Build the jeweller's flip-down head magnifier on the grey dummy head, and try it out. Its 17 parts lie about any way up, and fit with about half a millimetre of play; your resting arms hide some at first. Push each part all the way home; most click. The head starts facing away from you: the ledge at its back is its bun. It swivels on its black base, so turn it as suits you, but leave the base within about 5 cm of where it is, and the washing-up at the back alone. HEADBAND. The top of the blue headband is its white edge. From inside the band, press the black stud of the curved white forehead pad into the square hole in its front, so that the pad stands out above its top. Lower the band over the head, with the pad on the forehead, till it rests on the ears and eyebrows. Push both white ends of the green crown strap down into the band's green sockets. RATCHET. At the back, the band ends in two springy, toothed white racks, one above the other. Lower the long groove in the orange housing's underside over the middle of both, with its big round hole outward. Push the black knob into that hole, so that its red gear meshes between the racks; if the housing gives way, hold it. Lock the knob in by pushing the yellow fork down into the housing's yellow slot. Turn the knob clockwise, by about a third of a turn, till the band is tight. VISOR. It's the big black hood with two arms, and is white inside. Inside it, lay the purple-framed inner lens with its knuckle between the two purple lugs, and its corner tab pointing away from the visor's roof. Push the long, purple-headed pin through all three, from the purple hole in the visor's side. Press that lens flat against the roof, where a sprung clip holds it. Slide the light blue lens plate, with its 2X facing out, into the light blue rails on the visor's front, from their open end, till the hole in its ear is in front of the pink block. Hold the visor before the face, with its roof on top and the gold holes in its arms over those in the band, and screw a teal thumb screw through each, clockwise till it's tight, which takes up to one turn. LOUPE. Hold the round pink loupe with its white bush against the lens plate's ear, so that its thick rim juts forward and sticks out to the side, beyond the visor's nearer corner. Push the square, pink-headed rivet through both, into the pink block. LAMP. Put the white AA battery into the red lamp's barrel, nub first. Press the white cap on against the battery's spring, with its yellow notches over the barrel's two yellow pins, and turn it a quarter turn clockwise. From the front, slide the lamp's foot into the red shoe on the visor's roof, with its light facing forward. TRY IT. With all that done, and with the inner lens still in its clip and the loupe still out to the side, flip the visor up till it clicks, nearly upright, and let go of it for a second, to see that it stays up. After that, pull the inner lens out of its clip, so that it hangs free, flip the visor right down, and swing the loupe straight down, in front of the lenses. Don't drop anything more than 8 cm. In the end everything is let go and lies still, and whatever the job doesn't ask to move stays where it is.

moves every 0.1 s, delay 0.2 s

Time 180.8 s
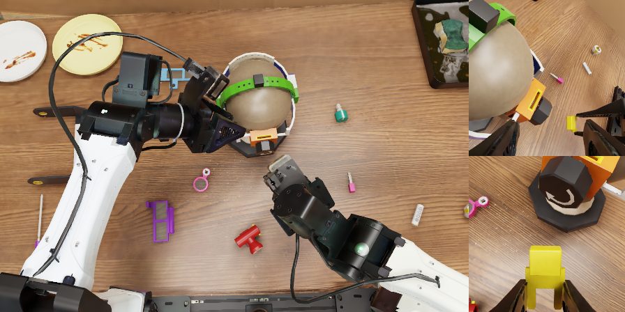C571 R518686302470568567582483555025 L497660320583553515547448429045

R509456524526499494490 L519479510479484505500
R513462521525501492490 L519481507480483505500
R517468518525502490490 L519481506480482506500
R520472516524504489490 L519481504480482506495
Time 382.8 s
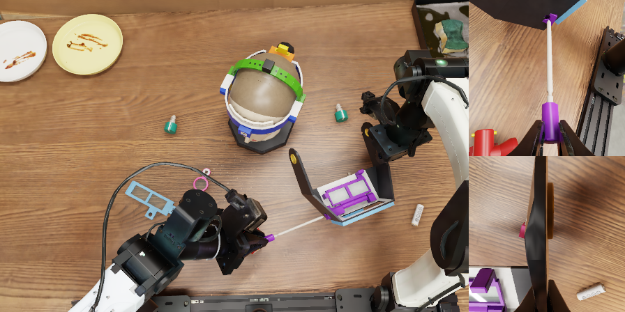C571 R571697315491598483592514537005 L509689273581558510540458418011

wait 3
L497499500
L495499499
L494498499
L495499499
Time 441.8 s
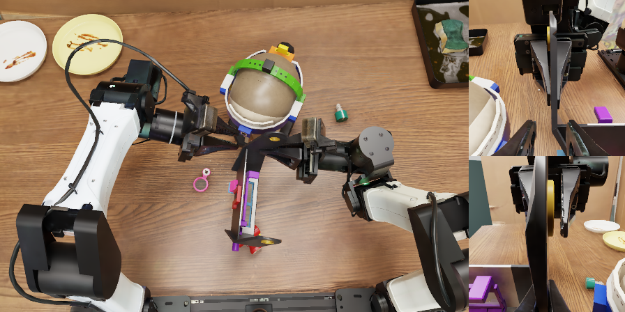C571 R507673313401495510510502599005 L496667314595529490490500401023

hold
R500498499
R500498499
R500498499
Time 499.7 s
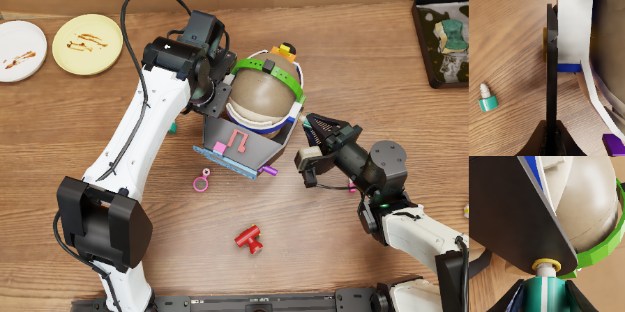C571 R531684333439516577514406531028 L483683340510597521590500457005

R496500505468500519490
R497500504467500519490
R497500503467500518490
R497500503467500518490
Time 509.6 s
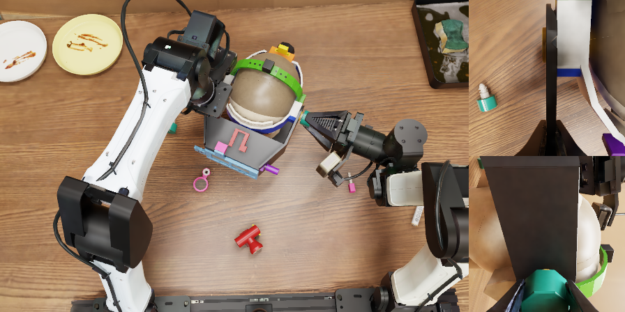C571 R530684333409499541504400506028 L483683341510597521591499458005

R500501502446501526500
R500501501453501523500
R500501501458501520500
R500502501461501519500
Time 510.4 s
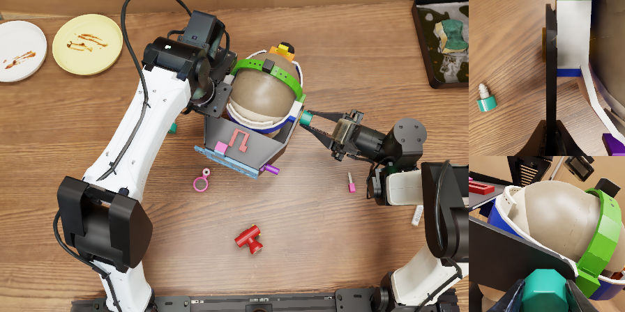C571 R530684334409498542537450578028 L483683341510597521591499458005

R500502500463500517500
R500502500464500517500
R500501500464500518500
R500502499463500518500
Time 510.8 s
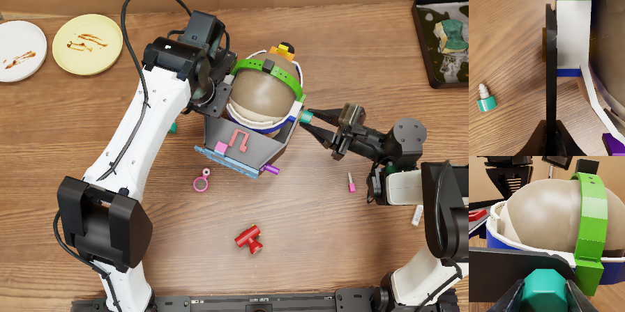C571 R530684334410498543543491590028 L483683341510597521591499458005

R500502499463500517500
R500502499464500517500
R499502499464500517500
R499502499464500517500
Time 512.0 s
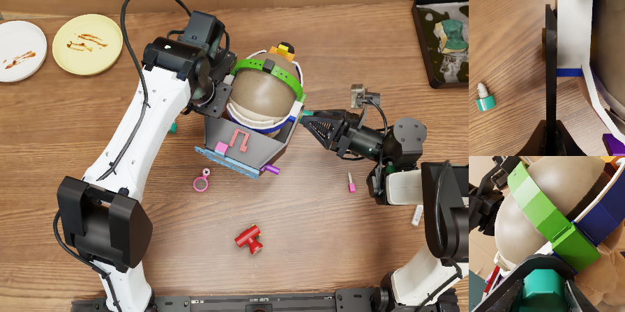C571 R530684335410499544530571564028 L483683340511597520591499458005

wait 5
R500500500501500499539
R500500500501500499539
R499498498502499500520
R499498497
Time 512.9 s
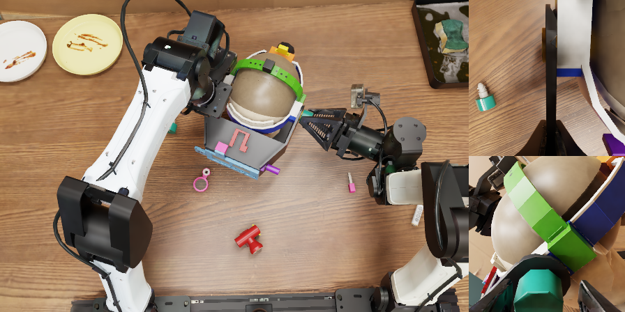C571 R530685335411500545532571563055 L483683340511597520591499458005

R499498497
R499500497
R499500497
R499500498
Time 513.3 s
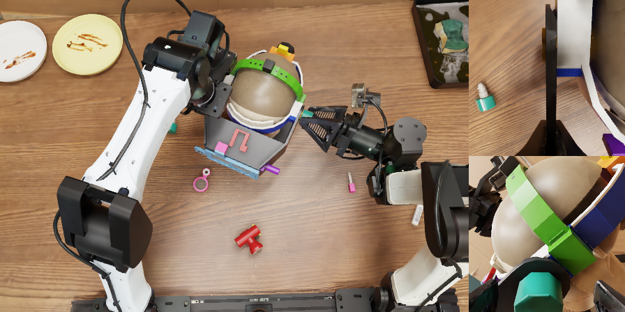C571 R530684335411499545532569565065 L483683340511597520591499458005

R499500498
R499500498
hold
hold
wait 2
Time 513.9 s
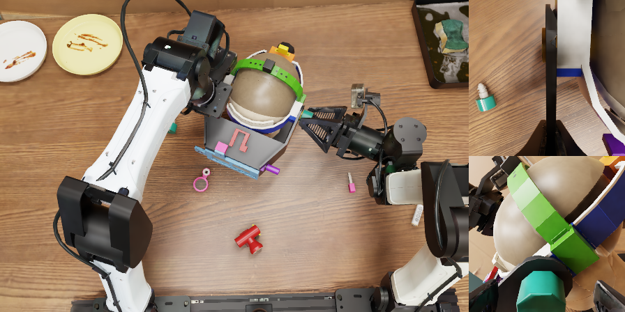C571 R530684335410499544531569565065 L483683340511597520591499458005

R515500496500501499500
R529501493500502499500
R538500490501503498500
R537497499503507494500
R532493509506510491500
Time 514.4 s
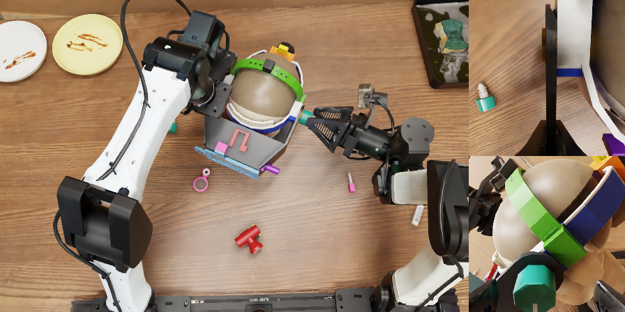C571 R533685335411499545531570564065 L483683340511597520591499458005

R525487513512509489500
R529482520515512486500
R535481523514514483500
R532481520515513484500
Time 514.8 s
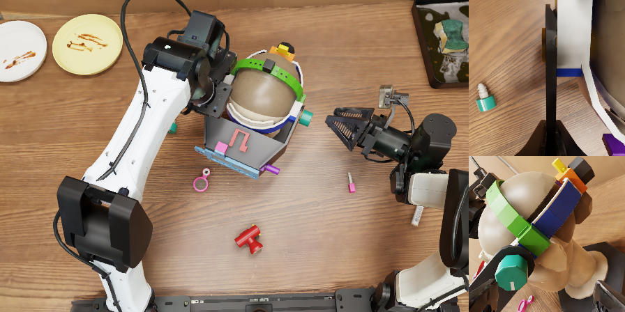C571 R545687337415506552540571558065 L483683340511597520591499458005

R536478519516514480500
R540481517513515478500
R532481513513512481500
R535478510514511477500
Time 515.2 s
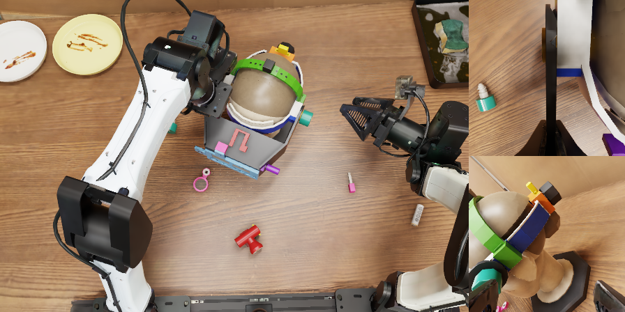C571 R555685342423515562555564554065 L483683340511597520591499458005

R538481505509511476500
R544478499509511471500
R545473496511510467500
R542473486509507465500
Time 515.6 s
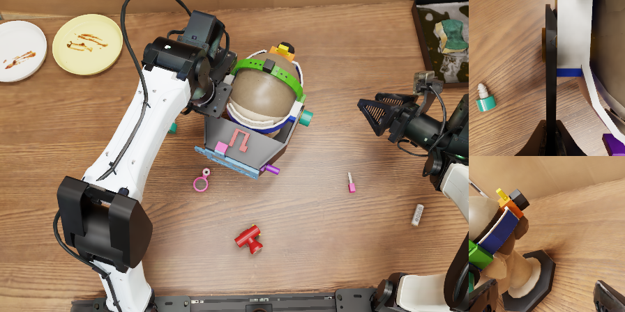C571 R563684344432525569568555548065 L483683340511597520591499458005

R541474480507505465500
R536475474506501465500
R529477473505499468500
R522480476505497472500
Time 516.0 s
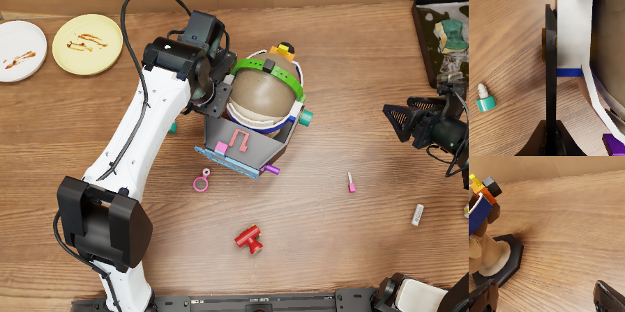C571 R577679337448545573585534540065 L483683340511597520591499458005

R517483479504497476500
R513485481503497480500
R510486482502497484500
R509486485502497486500
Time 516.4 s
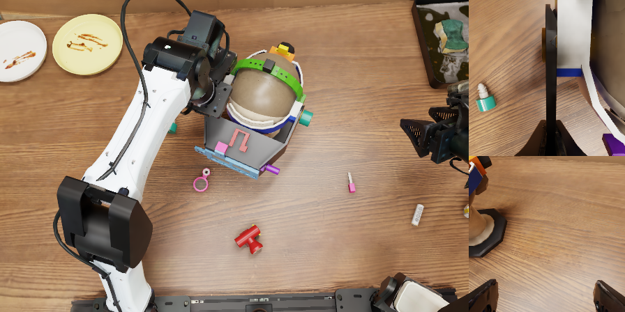C571 R582675329457556571589517541065 L483683340511597520591499458005

R508488487503498488500
R507489489503498489500
R505489489502499491500
R505489490502499492500
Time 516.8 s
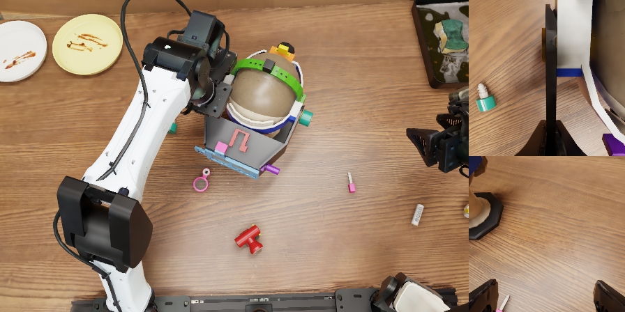C571 R584674324460561568589509544065 L483683340511597520591499458005

R505488490502499492500
R505489491502499493500
R504490493503499493500
R504491496503500494500
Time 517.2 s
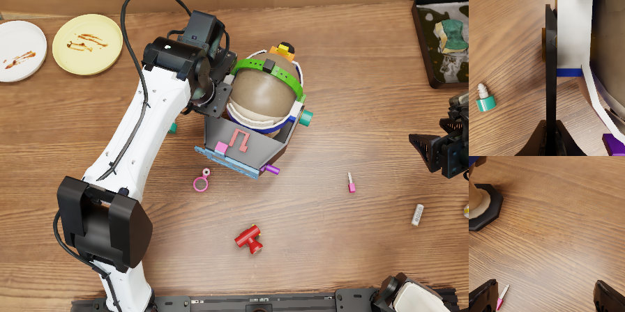C571 R584673322462564567589506545065 L483683340511597520591499458005

R503491496503500496500
R502492496502500496500
R502492497502500497500
R502493498502500497500
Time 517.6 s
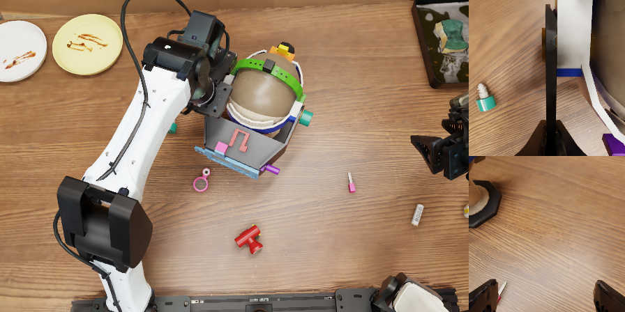C571 R585672321463564567589504545065 L483683340511597520591499458005

R502496499
hold
hold
hold
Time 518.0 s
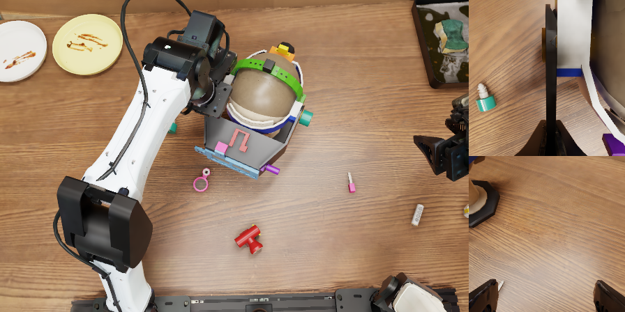C571 R585671320465564568589500546065 L483683340511597520591499458005

L502501493500492500496
L504501486500484500496
L507501478499477500496
L508500475499472500496
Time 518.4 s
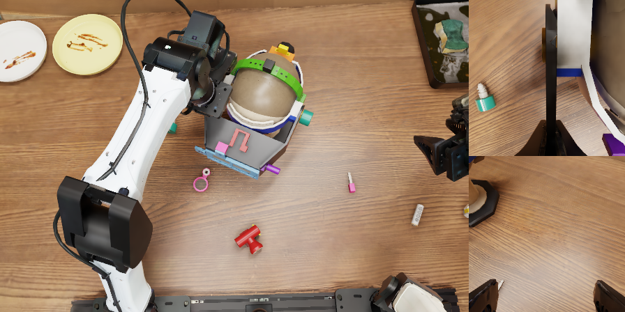C571 R586670320465564568589500546065 L483683340511597520591499458005

L510500475499471500496
L512501475499470499496
L514501475499469499496
L516502476500469498496
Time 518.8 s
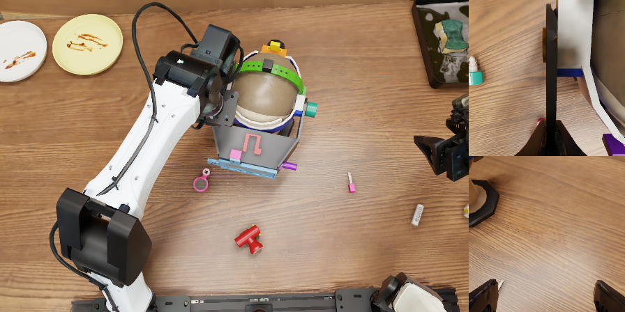C571 R586670320465564568589500546065 L486683334505597522598500481005

L518502477500469498496
L519502478500470499496
L520502480500470499496
L521501482500470499496
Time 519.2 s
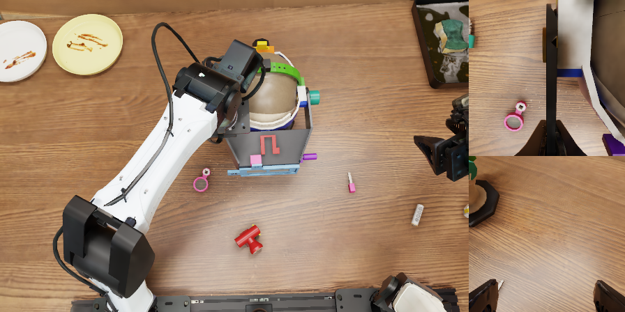C571 R586670320465564568589500545065 L490683328498597522600500509005

L523501484500470498496
L524501486500470498496
L525501488500470498496
L526501489500469498496
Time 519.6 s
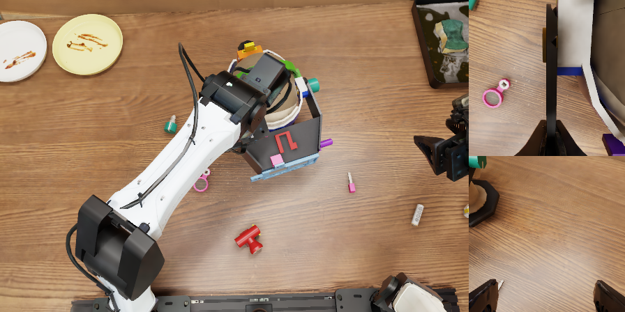C571 R586670320465564568589500545065 L496683323492597522593499536005

L520501493500477499496
L513502496501485499496
L499502500501500499496
L489501503500510500496
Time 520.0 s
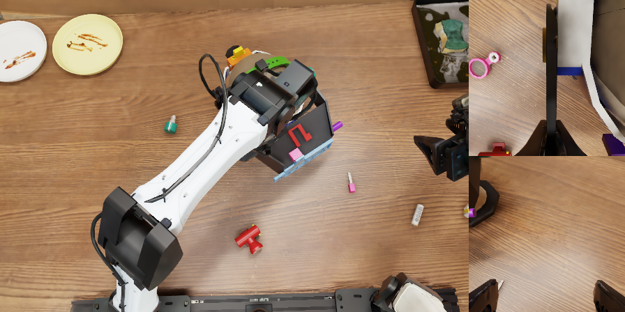C571 R586670320465564568589500545065 L502683321488597519582499557005

L489502502500511500530
L492500500499509501530
L493501497498506502519
L494504495497503502500
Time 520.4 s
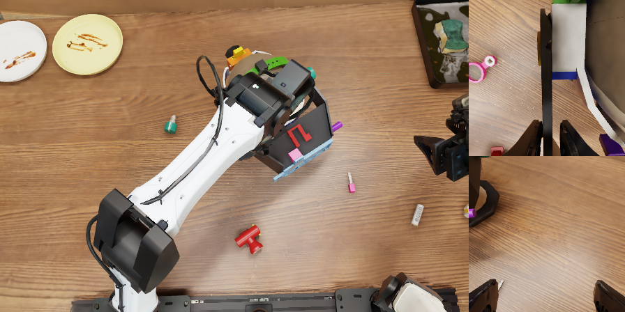C571 R586670320465564568589500545065 L502683322491597521585497553024

L494504495497502502500
L494504495497501502500
L494499494
L496493494
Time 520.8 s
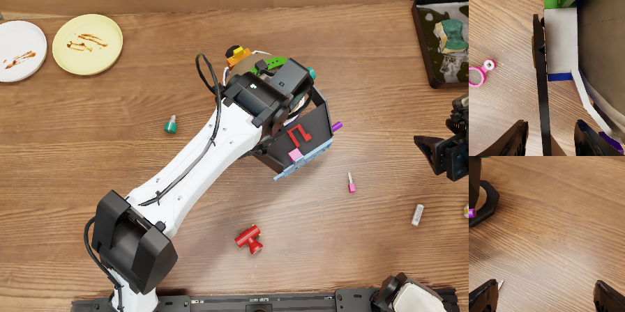C571 R586670320465564568589500545065 L502683322491597521587497550034

L500478493
L505463494
L510467500504500497500
L509483503504499497500
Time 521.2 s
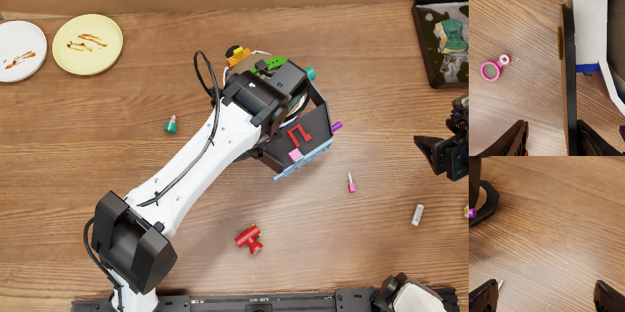C571 R586670320465564568589500545065 L499680319488598517587502549034

L507497500
L506498499
L506498499
L506498499
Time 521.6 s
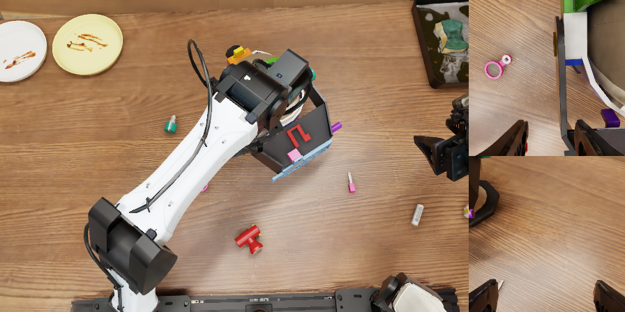C571 R586670320465564568589500545065 L500674319489598519587500550034

L506498500
L504498501
L502500501
L501502501
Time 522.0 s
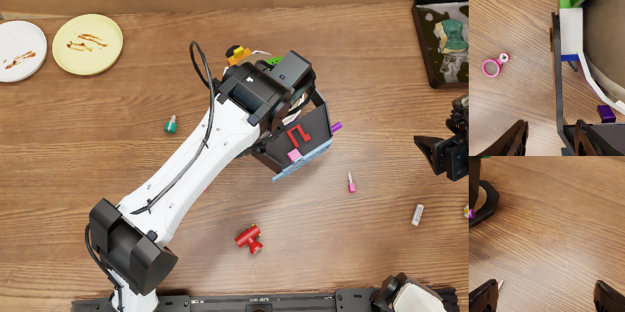C571 R586670320465564568589500545065 L501674319490598520587498550034

L500502501
L500502501
L500502501
L500503501
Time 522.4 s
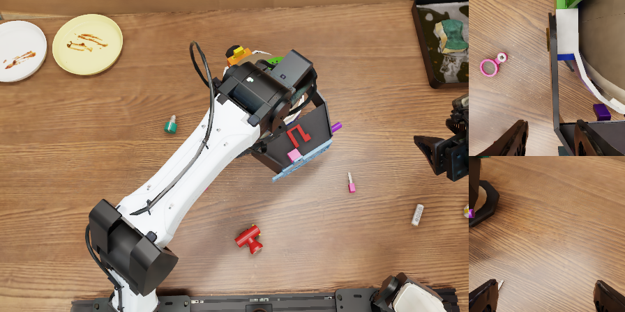C571 R586670320465564568589500545065 L501673319491597521586498550034

L500503501
L500503501
L500502501
hold
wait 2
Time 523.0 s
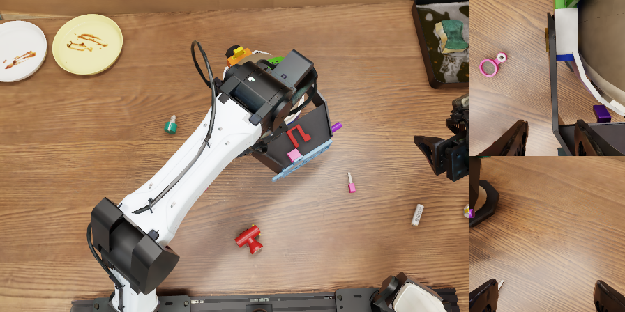C571 R586670320465564568589500545065 L501674319490597520586498550034

hold
L495481498504502496500
L490463496508503492500
L480457500513506488500
L470456503516509485500
L461474508516512487506
L459495510514515492506
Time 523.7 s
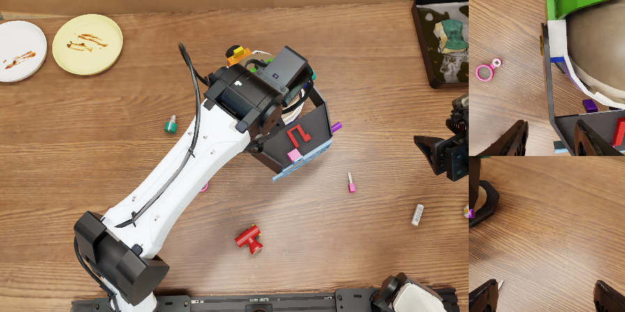C571 R586670320465564568589500545065 L500666320498595530587487547034

L462514511513518497506
L465523510512519500500
L475518502508516501500
L477519501508516503500
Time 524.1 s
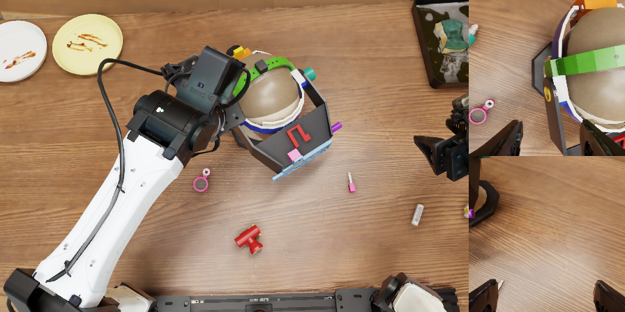C571 R586670320465564568589500545065 L489662326511587548588469535041

L477520505512516503500
L477519503510513503500
L475524501510513505505
L476525503512514505505
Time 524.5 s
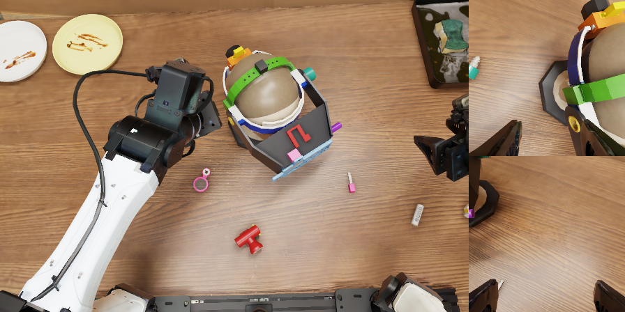C571 R586670320465564568589500545065 L479669331516579559593467519042

L477525500510512505500
L478528498510512507500
L478529499512512508500
L478529496510511508500
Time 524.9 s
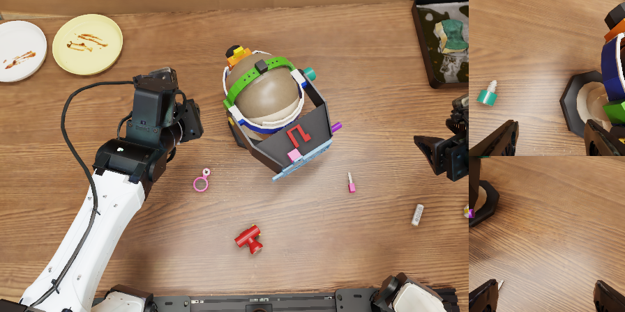C571 R586670320465564568589500545065 L471677335517572568595471507047

L478532494510511509505
L479533494511511510505
L480533492510510510500
L482538490508510511500
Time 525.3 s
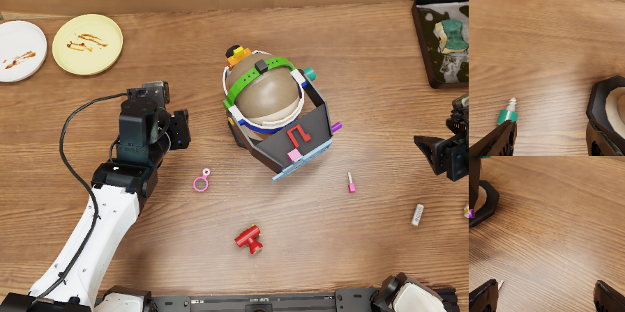C571 R586670320465564568589500545065 L463687337516563576598479497050

L484543491507509511500
L485548489504509510500
L490539487501507508500
L495532489500506505500
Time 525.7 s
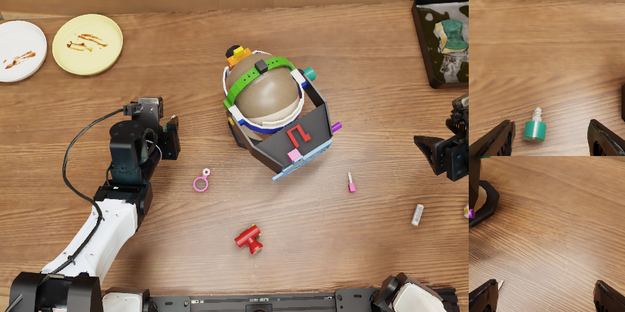C571 R586670320465564568589500545065 L457696338513553584599491490051

L499525492501506503500
L499527492500505502500
L499526490498504502500
L499521491499503501500
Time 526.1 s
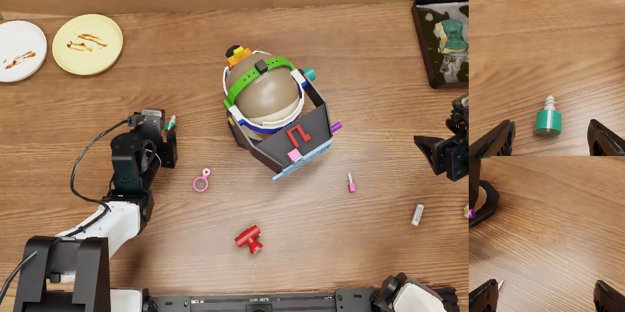C571 R586670320465564568589500545065 L455705338513551585599497487051

L499516491499503501500
L499515491499503501500
L499515491
L499515492
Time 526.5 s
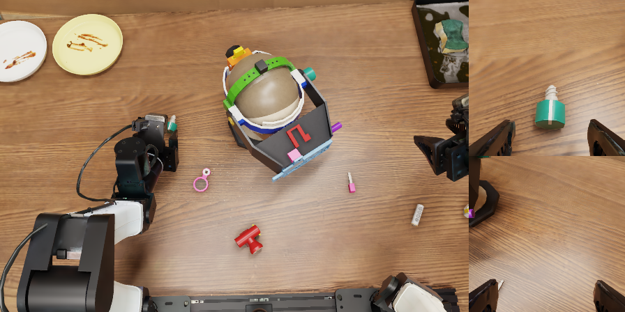C571 R586670320465564568589500545065 L454710338513551585599499485051

L499515491499503500500
L499511491
L499508490
L499505490
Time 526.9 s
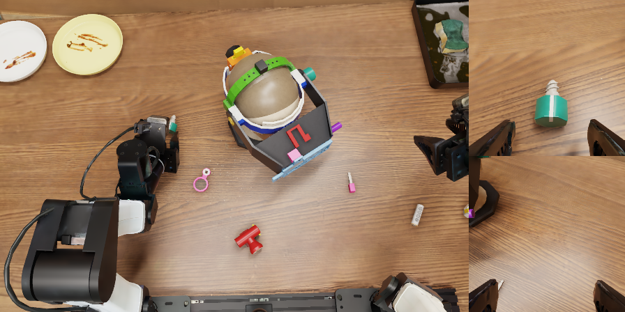C571 R586670320465564568589500545065 L454713338513551585599500485051

L499504491
L499504491
L499504491
L500503493
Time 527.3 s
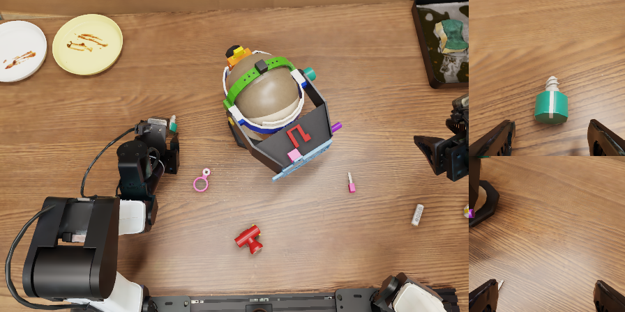C571 R586670320465564568589500545065 L454714337513551585599500485051

L501500497
L501498499
L500498500
L500498500
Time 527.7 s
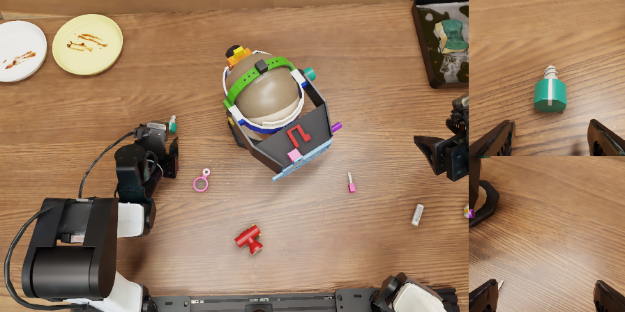C571 R586670320465564568589500545065 L454716335515552584599499483051

L499498500
L499498500
L500498501
L500498501
L500498501
L500498501
L500498501
L500498501
L500498501
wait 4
L501504509
L502508515501500500500
L502512519
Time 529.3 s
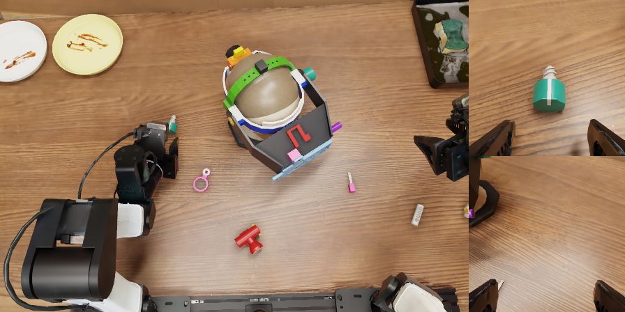C571 R586670320465564568589500545065 L454715335516551584598499482051

L502514518499501500500
L502512516
L502509515
L502509513
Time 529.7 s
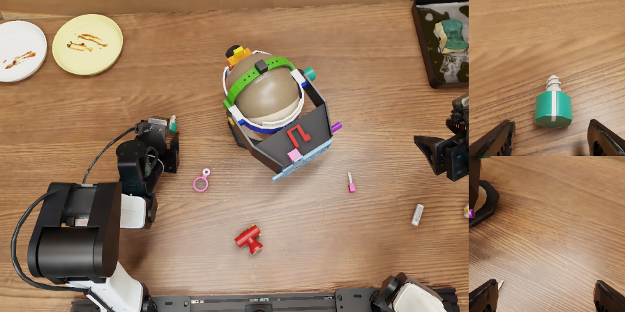C571 R586670320465564568589500545065 L454717340515550585598500482051

L503509512
L503510512
L503510512499502500500
L503509509
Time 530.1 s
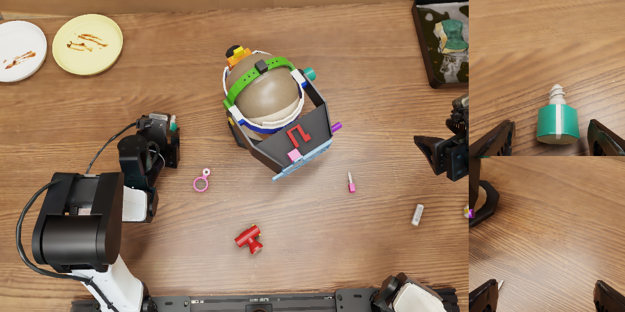C571 R586670320465564568589500545065 L454718343515550585598500482051

L503507506
L503506504
L503506504
L503506504
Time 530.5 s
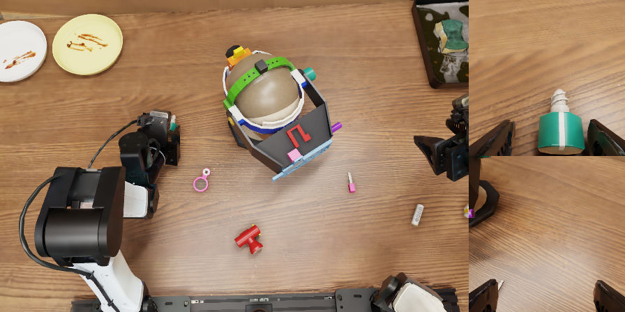C571 R586670320465564568589500545065 L454719345515550585598500482051

L503506504
L503505503
L502503502
L502501501
hold
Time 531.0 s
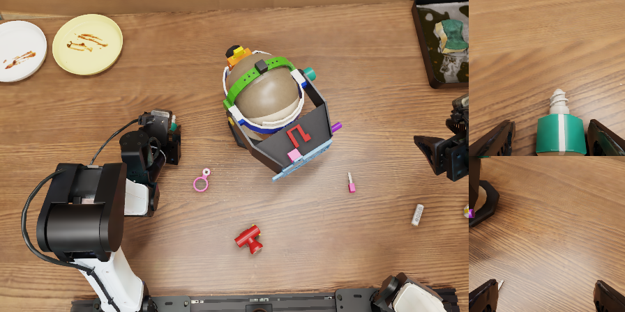C571 R586670320465564568589500545065 L454721345516550585598500481051

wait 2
L503501499
L505501498
L505502498
L504502498
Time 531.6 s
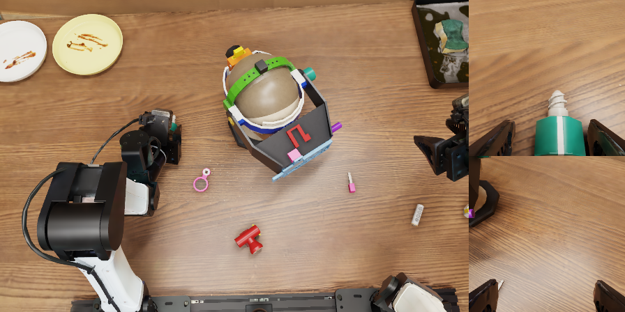C571 R586670320465564568589500545065 L455721346517550585598500481051

L501503498
L500502498
L500502498
L500502498
L500502498
L500502498
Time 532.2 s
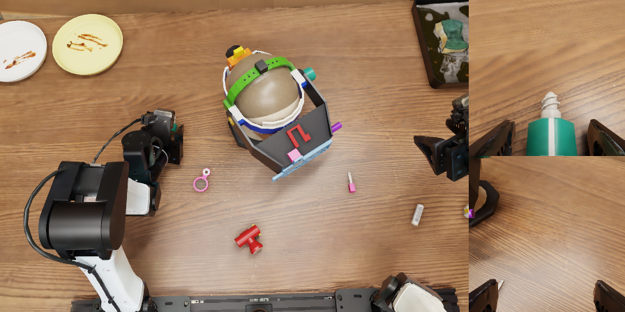C571 R586670320465564568589500545065 L456721346518550585598500480051

L499501498
L499501498
L499501498
L499501498
